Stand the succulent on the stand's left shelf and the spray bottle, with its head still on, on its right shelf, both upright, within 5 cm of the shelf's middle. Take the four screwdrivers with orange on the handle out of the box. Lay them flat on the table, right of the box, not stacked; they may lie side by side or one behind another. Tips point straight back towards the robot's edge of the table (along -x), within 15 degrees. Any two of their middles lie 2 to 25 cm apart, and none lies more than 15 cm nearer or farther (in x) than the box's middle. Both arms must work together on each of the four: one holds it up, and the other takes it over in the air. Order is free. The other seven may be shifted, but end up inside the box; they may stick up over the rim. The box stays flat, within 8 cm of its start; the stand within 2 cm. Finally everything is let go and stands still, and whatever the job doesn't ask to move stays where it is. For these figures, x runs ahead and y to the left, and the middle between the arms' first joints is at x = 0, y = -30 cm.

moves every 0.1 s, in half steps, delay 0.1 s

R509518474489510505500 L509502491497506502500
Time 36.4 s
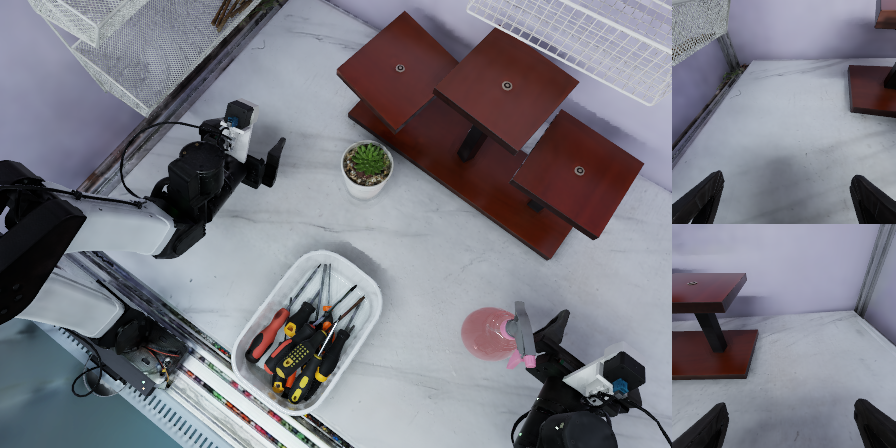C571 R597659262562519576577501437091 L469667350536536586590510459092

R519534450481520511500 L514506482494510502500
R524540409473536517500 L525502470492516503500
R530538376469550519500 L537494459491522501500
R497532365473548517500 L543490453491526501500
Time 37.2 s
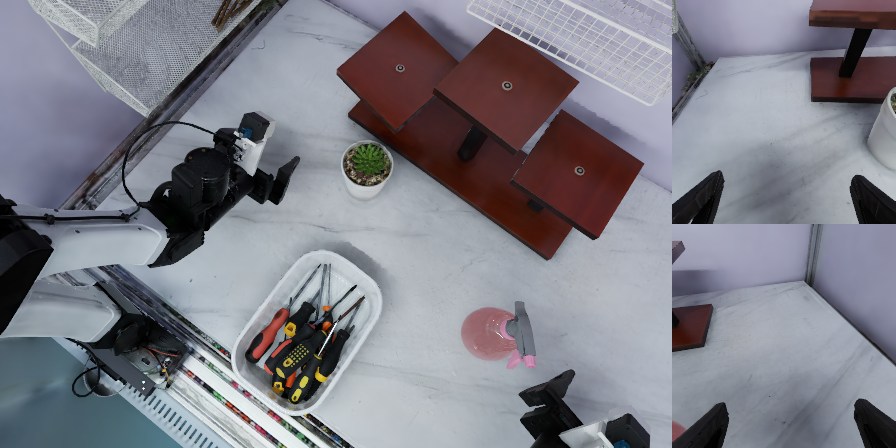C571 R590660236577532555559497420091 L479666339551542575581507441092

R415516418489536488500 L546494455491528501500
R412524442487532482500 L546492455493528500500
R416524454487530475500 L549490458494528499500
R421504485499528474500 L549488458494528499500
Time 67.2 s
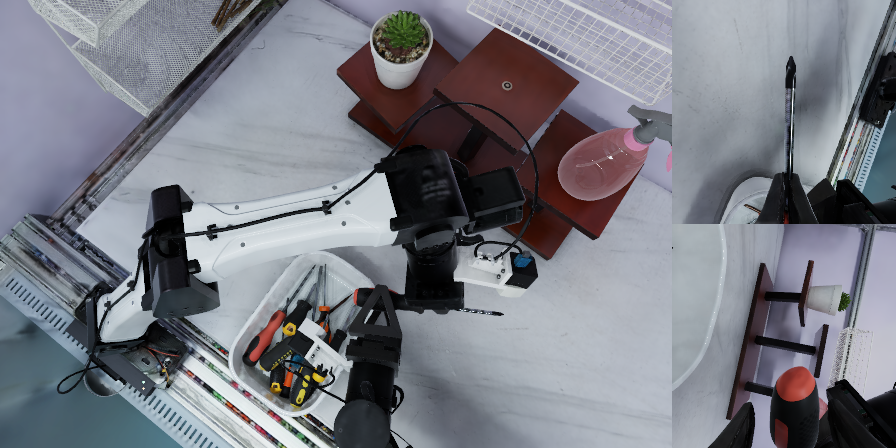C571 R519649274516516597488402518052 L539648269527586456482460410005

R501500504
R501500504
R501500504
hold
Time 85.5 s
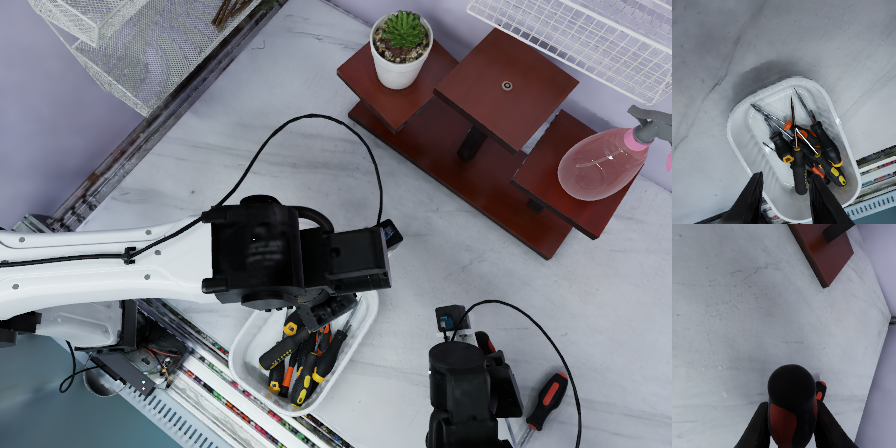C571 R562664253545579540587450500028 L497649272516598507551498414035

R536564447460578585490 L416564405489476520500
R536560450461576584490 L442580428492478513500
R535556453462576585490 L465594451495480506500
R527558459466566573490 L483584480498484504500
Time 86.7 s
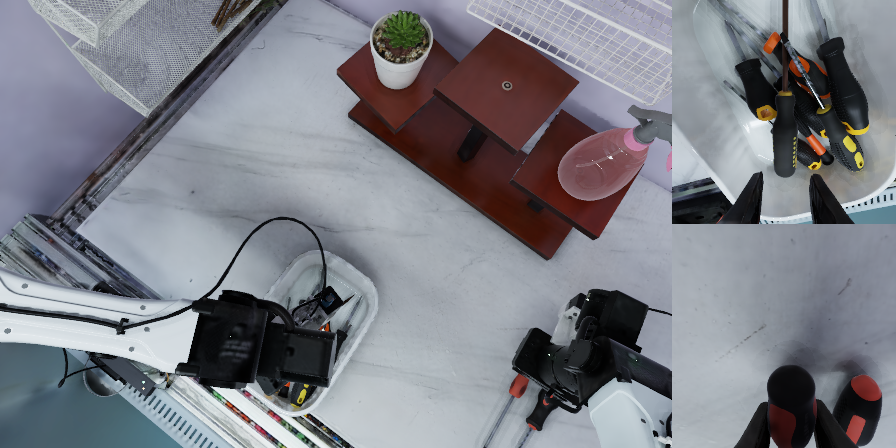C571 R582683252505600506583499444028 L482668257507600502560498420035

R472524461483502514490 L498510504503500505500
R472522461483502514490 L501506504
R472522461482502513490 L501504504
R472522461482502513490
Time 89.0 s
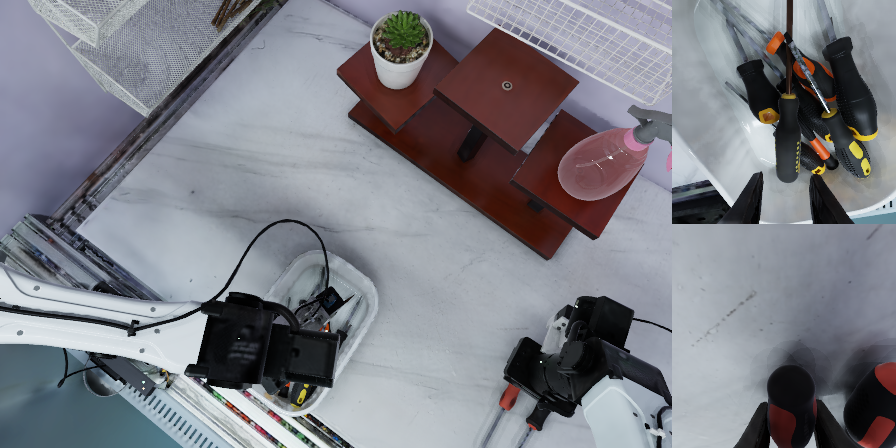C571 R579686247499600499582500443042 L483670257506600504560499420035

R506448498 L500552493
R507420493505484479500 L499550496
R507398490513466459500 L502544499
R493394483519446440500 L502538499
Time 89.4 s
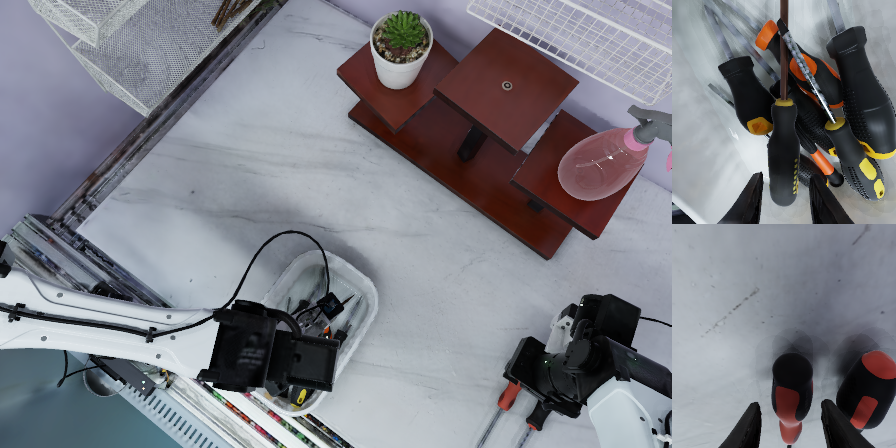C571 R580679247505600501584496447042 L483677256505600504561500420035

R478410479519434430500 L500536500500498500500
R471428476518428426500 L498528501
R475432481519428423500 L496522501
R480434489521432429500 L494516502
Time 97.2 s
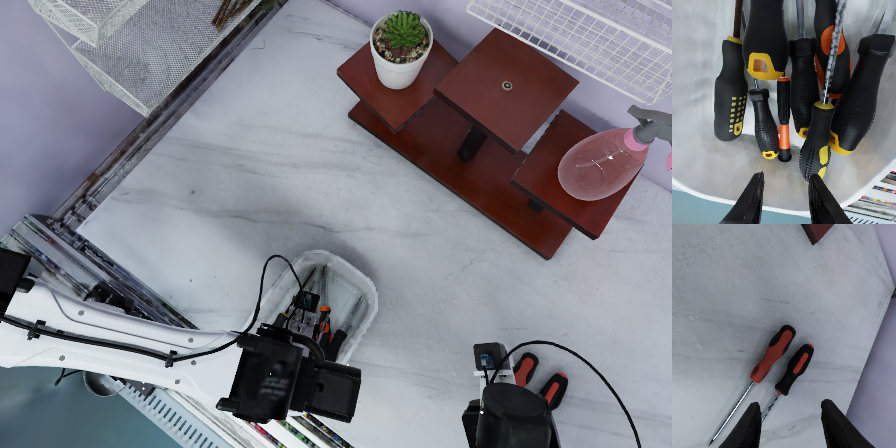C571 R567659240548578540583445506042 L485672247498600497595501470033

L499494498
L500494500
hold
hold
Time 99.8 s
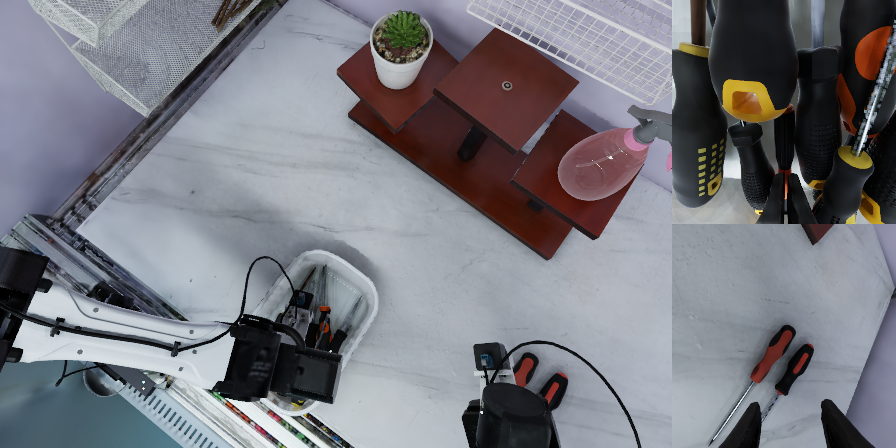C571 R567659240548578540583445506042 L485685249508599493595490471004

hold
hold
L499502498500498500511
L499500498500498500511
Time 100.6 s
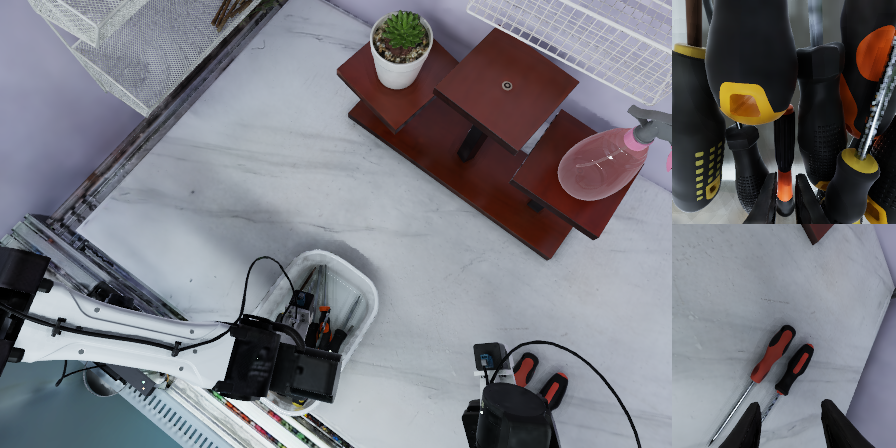C571 R567659240548578540583445506042 L485685249508599493595490471015

L503516498
L502518499
L502514499
L502510499
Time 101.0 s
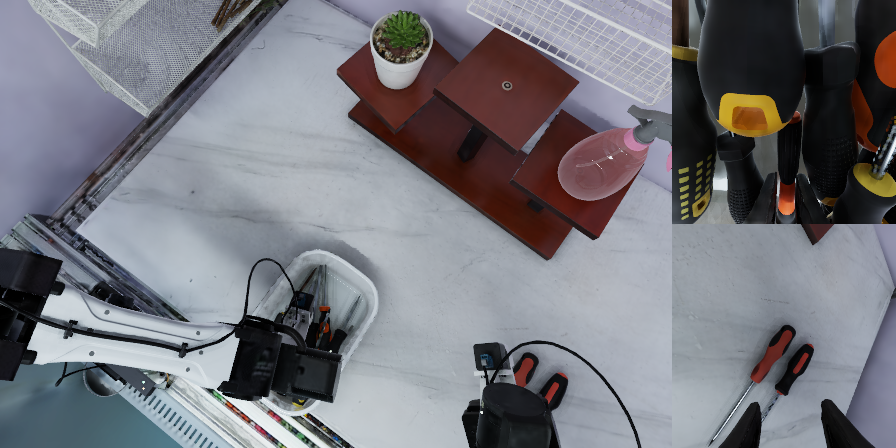C571 R567659240548578540583445506042 L484688249508599493595491471015

L502506499
L502504499
L502504499
L500506500
L500506500
L500504500
L500504500
L499506498
R500500500500500500491 L500504500500500500485
R500500500500500500491 L500502500500500500485
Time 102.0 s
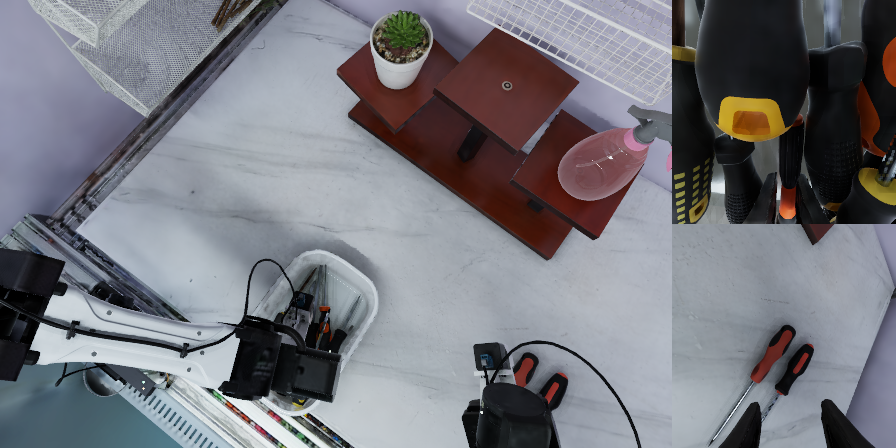C571 R567659240548578540583445506039 L484688249507600493595491471010

R500500500500500500495 L502502499500500500491
L503502498499500498491
L495490489486500505491
L486480480472502512491
L483458476460504516491
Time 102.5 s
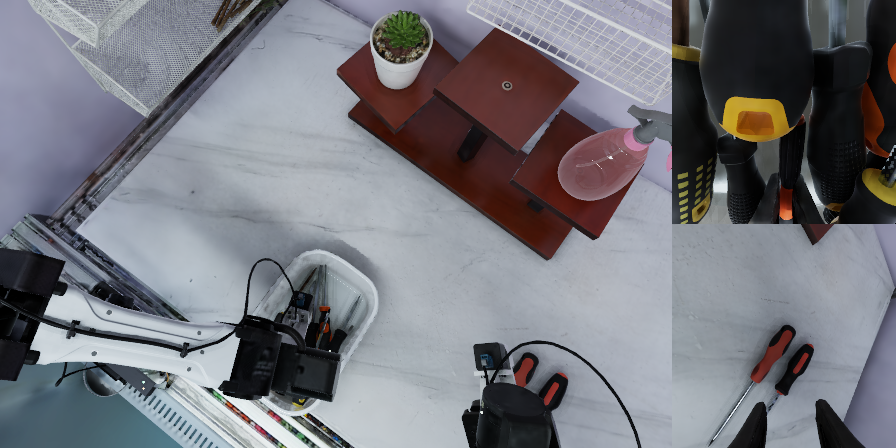C571 R567659240548578540583445506034 L484688249506599490596491472010

L478438469452506519491
L472428468453508521491
L472422471459508519491
R494488512505492487500 L486388483474508511491
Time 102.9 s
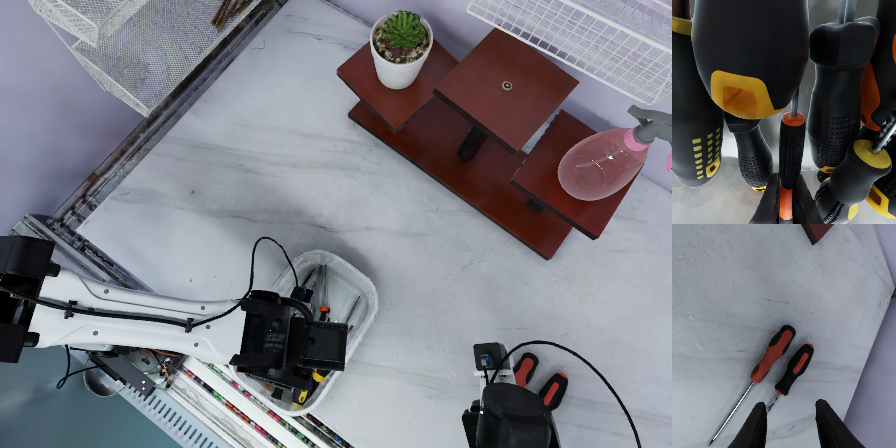C571 R567659240548578540583445506034 L483680247498596471596494474010

R489476523512484475500 L497358492485506506491
R469464536517466458500 L529370509494528482491
R457452547522454445500 L549400524499550461491
R445446554525444438500 L555442537502570454491
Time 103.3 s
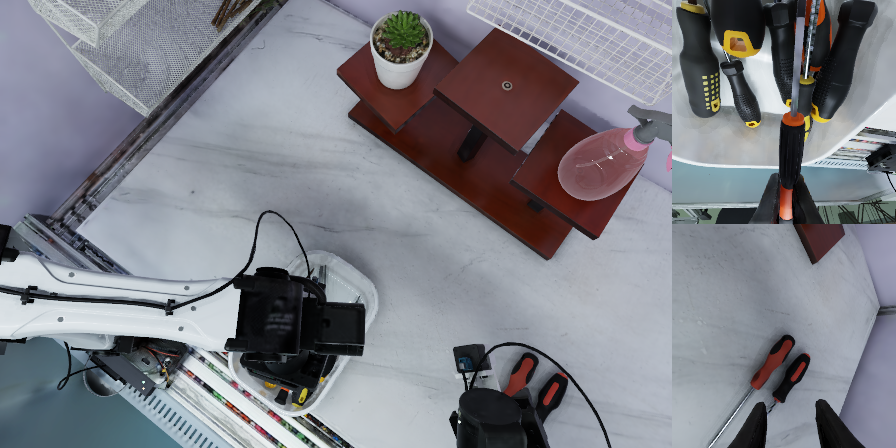C571 R561657243551569552573434516034 L489663248502594466593485465010

R442442556525442435500 L566460544504580450491
R442438556527442434500 L578466548506586447491
R437434557527440434500 L582468547507588444491
R433432555527438434500 L586466545506590442491
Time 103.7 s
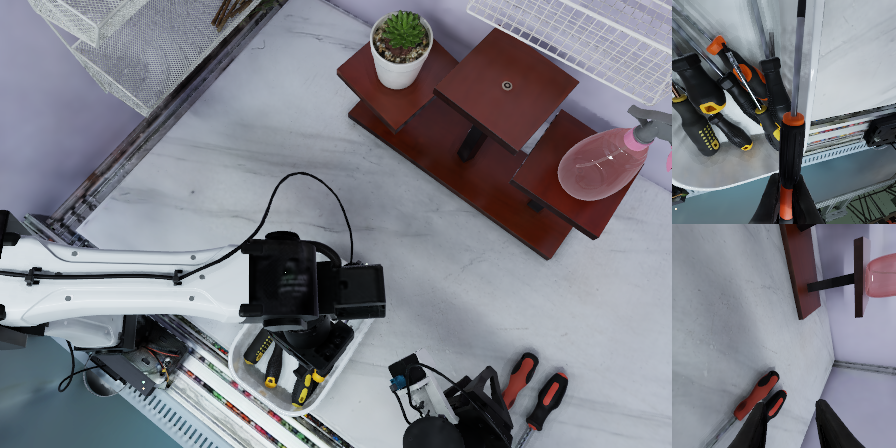C571 R550654249545549575542414530034 L499659256510594466570469435010

R428428554529434433500 L590462544506590439491
R424430552527432432500 L592460543505592438491
R420432549526428430500 L590460541507592437491
R424440544521434433500 L583462537506586439491
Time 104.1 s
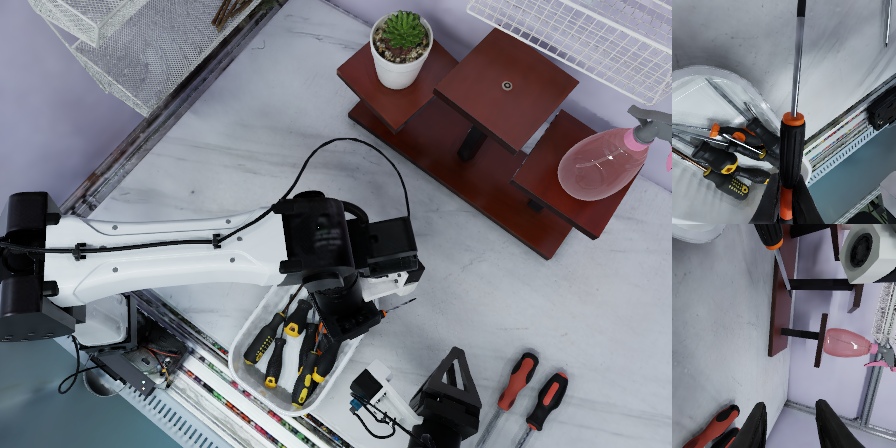C571 R540649255529530591503405531034 L512656265519591463530458414010

R430450540519438437500 L575464533505580445491
R449464529513454449500 L558470523505564455491
R466474521510468459500 L545472515505550465491
R482478513509482474500 L524476503503532476491
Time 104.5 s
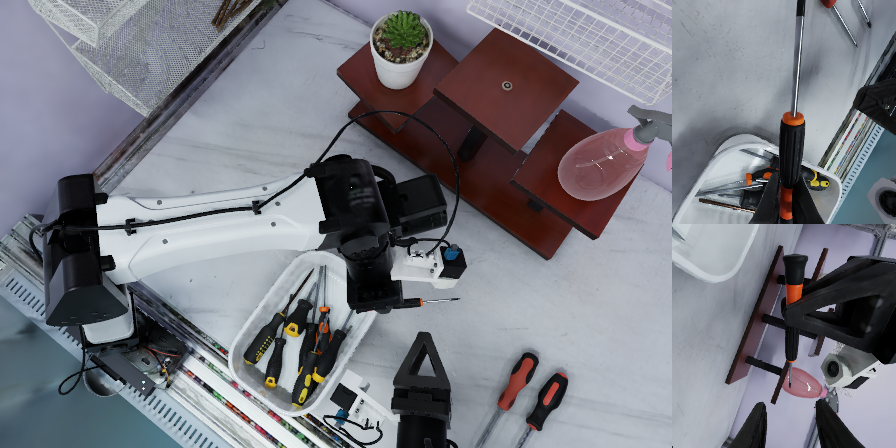C571 R532646259512522597471407524034 L521654271525588459493459409010

R491484509507490485500 L517476496500520483491
R495486506507494493500 L513480494498512487491
R499488506507498495500 L514480495496508488491
R499490506505498497500 L514480495496506488491
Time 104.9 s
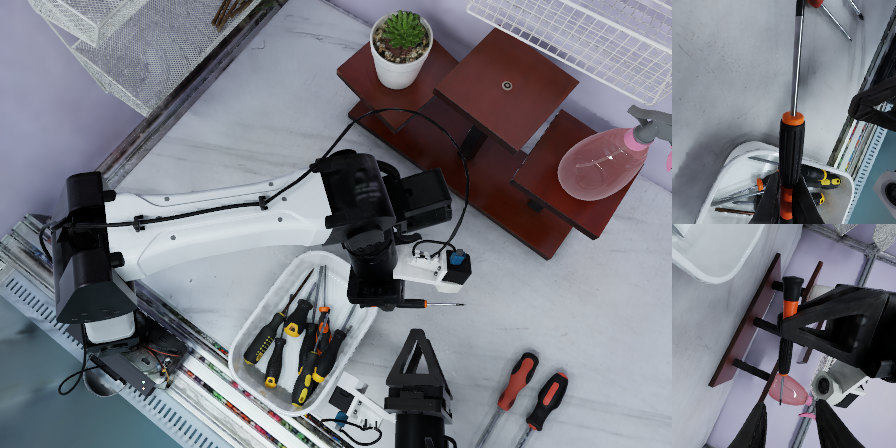C571 R531645260509520597465409522034 L522653271525587458485460409010

R501492504 L512482496496504491491
R501492504 L509486499498502494491
R500494503 L506490501
hold
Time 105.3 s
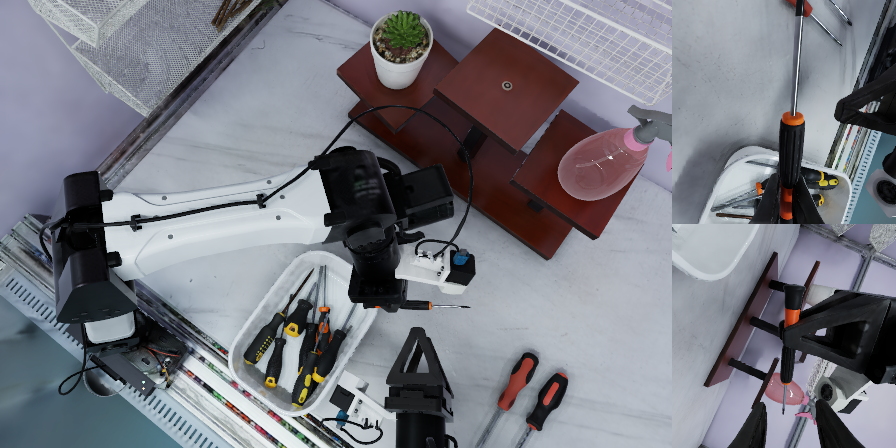C571 R531644260509519598464409521034 L523651270527586456482460410010

hold
hold
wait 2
R503496508503500505500
R507492517506500508500
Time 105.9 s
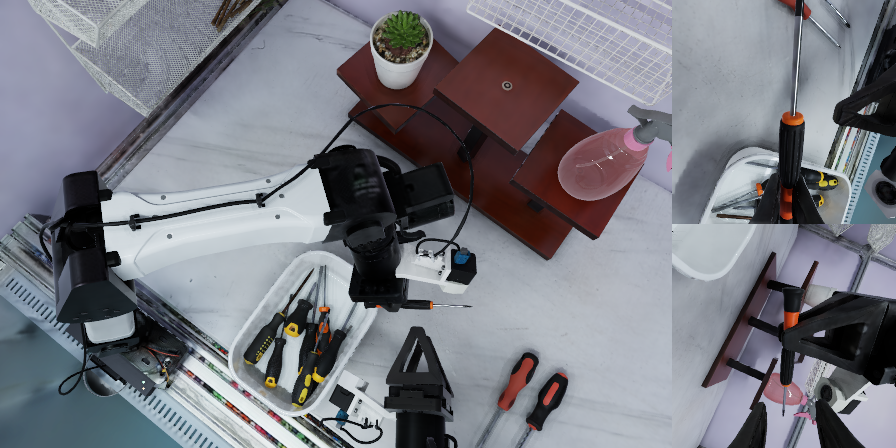C571 R531644261509518598464409520034 L523651270528585456482460410010

R515494528505502511500
R518492536508502514500
R511488539508502511500
R503480542510500510500
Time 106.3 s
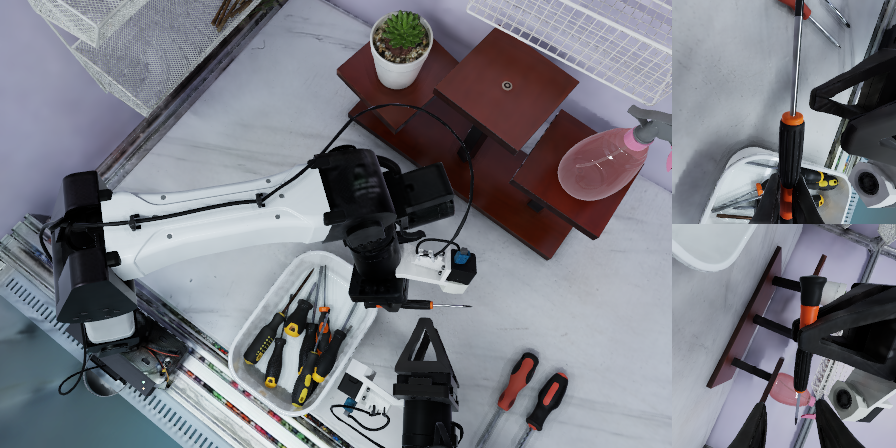C571 R535648265511521597466409523034 L523651270528585456482460410010

R497472544511498509500
R500470542511500509500
R500476534509500506500
R500478527507500507500 L498500494
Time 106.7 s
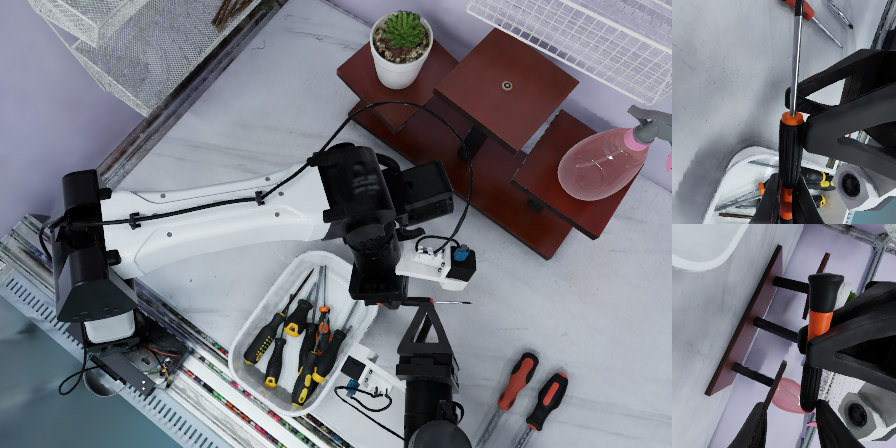C571 R535648270510520597467408522034 L523651272528586457483460410010

R501478519506502505500 L499500491
R500478514506502505500 L498500487
R499478513506502505500 L498500487
R500480510506502505500 L499500491
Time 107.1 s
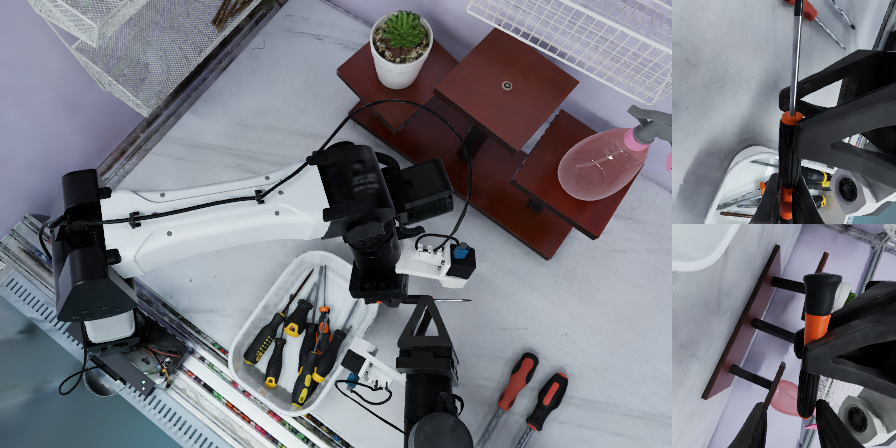C571 R535648271510520598467408522034 L523651271528586456483460410010

R501482509505502504500
R501482509505502504500 L498502504
R500484507503502505500 L498502504
R501490504 L498502504
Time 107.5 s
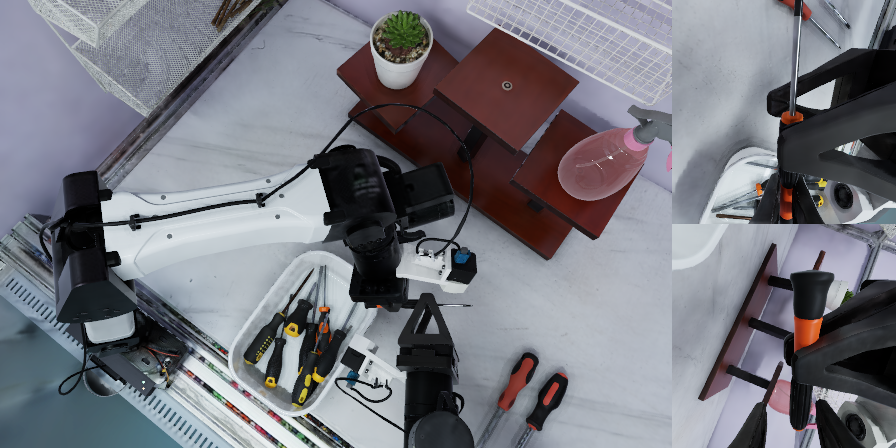C571 R535646272510518598468407520034 L523651270528585456482459410010

hold
hold
hold
hold
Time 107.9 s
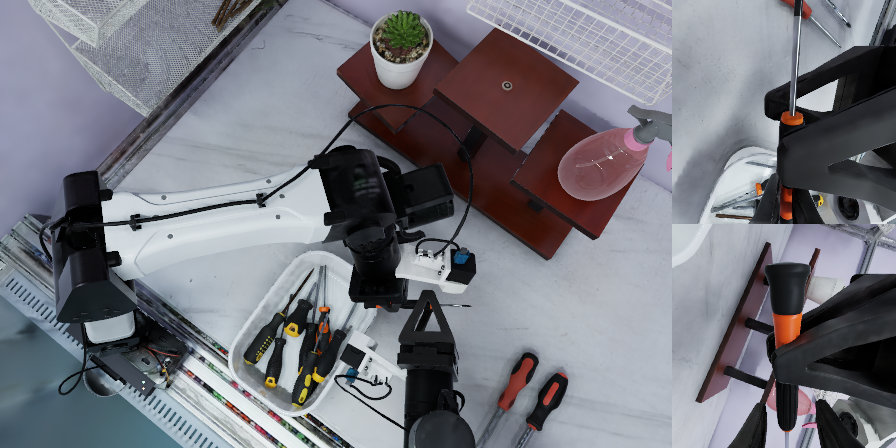C571 R535645272510517598470407520034 L523651270527585456482459410010

R500504500
hold
R500502500499500498466
R500500500500500500466
R500500500502500499487
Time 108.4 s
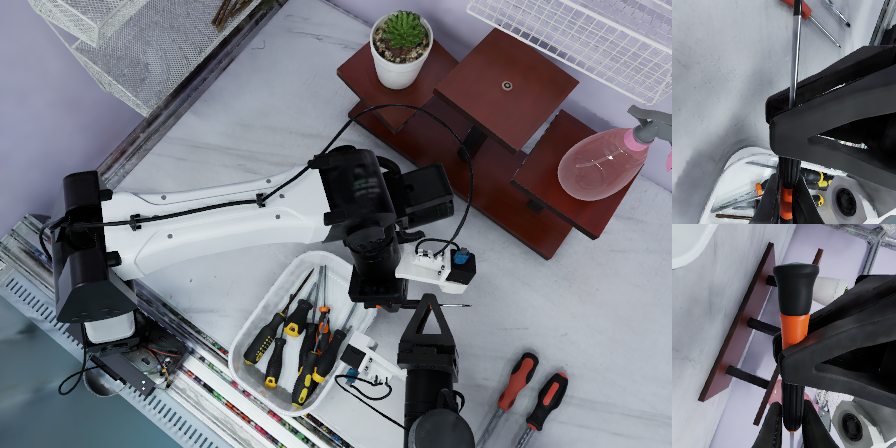C571 R535646272511518598470407521011 L523651270527585456482459410010

R500498500502500499489
R500498500502498499489
R500498500502498499489
hold
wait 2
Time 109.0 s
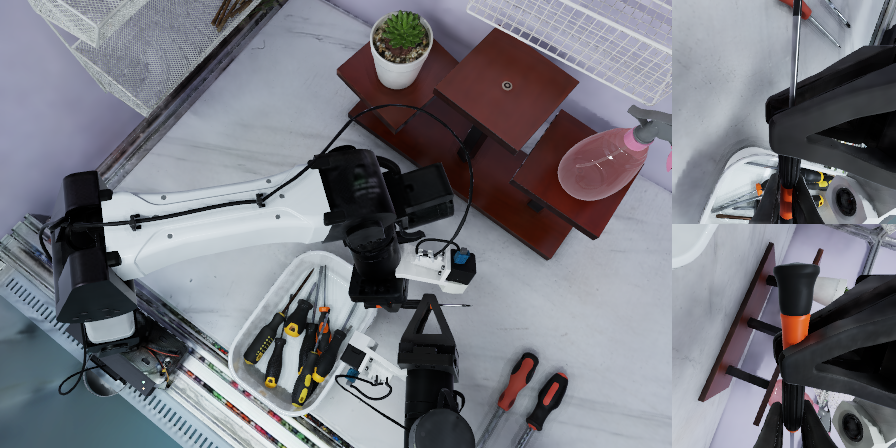C571 R535646272511518598469407521011 L523651270528585456482459410010

hold
L500500500501500502514
L500500500500500500509
L500500500500500500507
R499504498
R499508498
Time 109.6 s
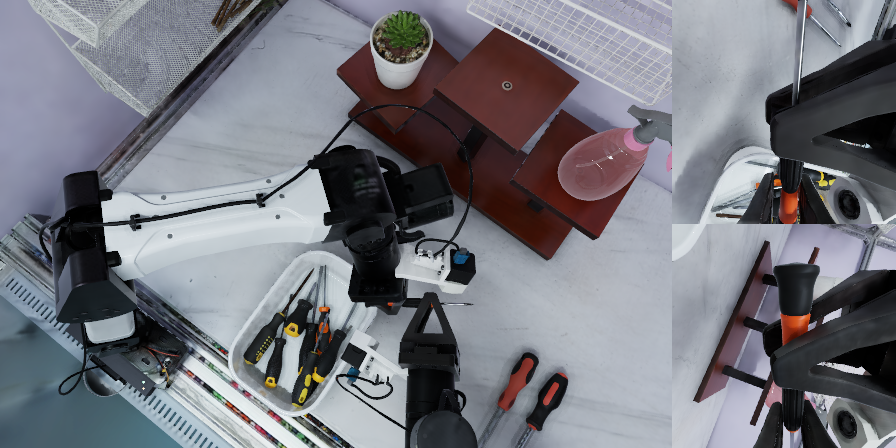C571 R535645273510516598469407519011 L523651270527586456482459410019

R499508498
R499508498
R499508498 L498476514498496487500
R499508498 L496454525497490475500
R520526483487518506490 L484446553513470481500
R540544467479536515490 L480440575529452489500
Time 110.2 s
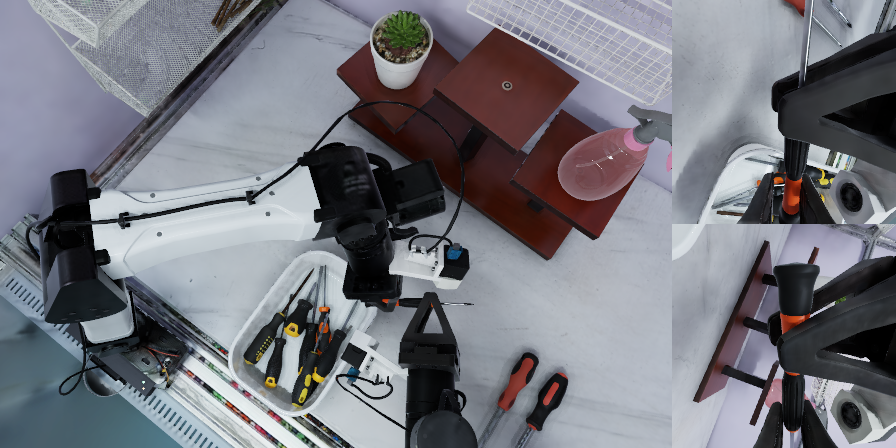C571 R535645272511517598470407520011 L520649273533585458484461409019

R564552442471560532490 L481452584542436504500
R576550424471576545490 L478472589546424516500
R579544417474584557490 L476488583545418522500
R574538418476590563490 L475488576546418524500
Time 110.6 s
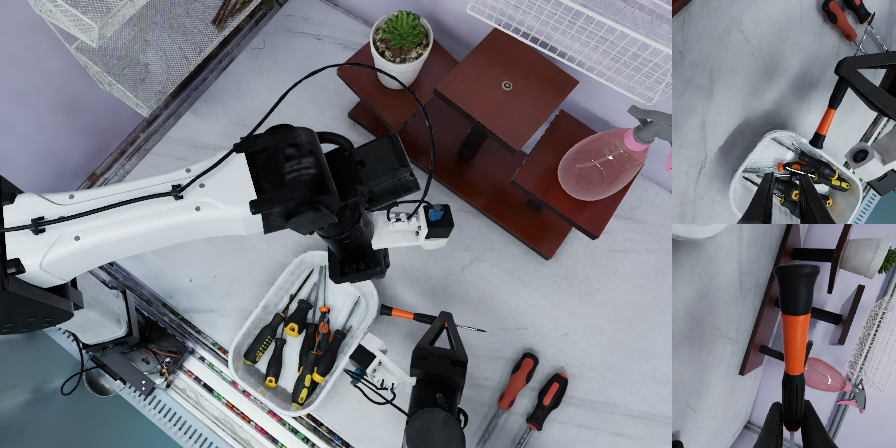C571 R544652264533535588495408538011 L516643284537592488515481403019

R561536423479592567490 L478484559542416517500
R549536424481592570490 L483480552537414511500
R535544429480594573490 L475500530525408504500
R527554427479594574490 L470516514514404500500
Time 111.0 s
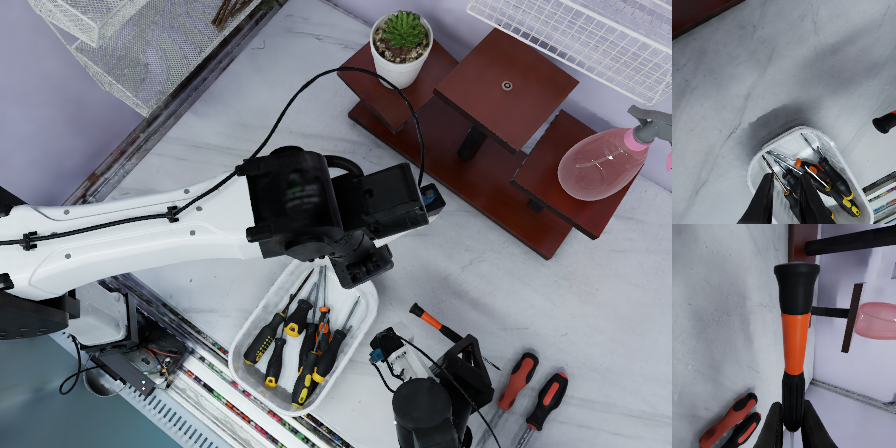C571 R550656257549557566543418538011 L513643289527595515549500413019

R519556430478596577490 L464536494508402497500
R515554431479596578490 L456546480505400497500
R507552434481596580490 L454546474505398494500
R501552436481596580490 L455544471505396494500
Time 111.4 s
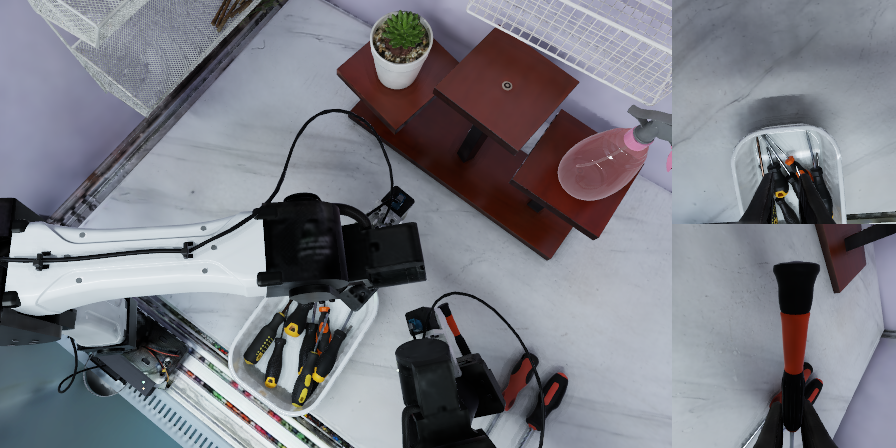C571 R553663251546580538582445515011 L508651284515595526581504441019

R496550439479594578490 L459548473507394493500
R492546444477590578490 L462554473507394493500
R493542451478588577490 L472578481505418494500
R493540456479586574490 L481600487505442494500
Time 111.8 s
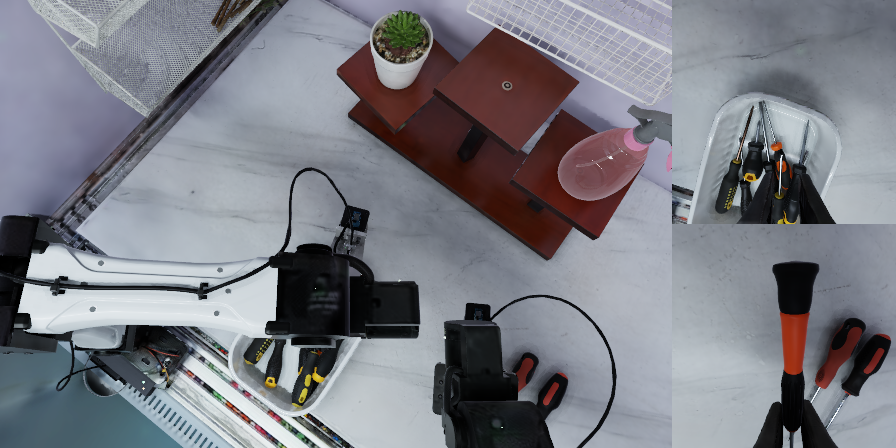C571 R556672245524596513595480476011 L503659277506595530598500481019

R497540465484572558490 L486588498506464498500
R499540471486556542490 L492566503507478500500
R494540482491534526490 L502534506508486497500
R492544486493518515490 L500518507507492500500
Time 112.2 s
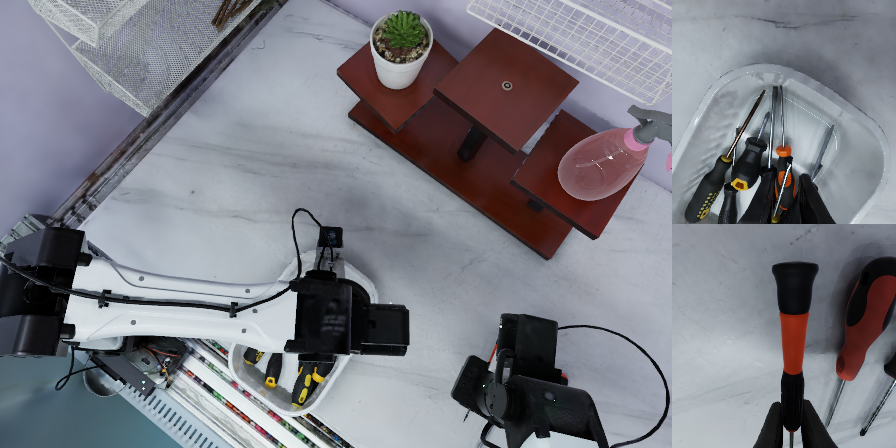C571 R559679242504600504585499447011 L500670275501595530600501495019

R490546483493508507490 L500510510507494500500
R493544483492506506490 L497510510507496503500
R494532482491504504490 L497510510508496504500
R494522482491504504490 L494510509508496504500
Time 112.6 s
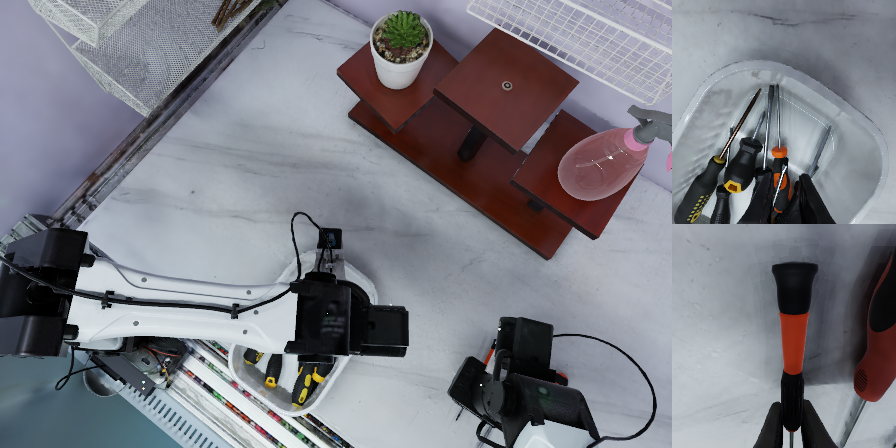C571 R558686242501600503583501445011 L501670275502595531600499496019

R496510481492504503490 L493510507506496505500
R496506481492504503490 L495506506505498504500
R498504480491504501490 L495502503
R498502480491504501490 L496500501
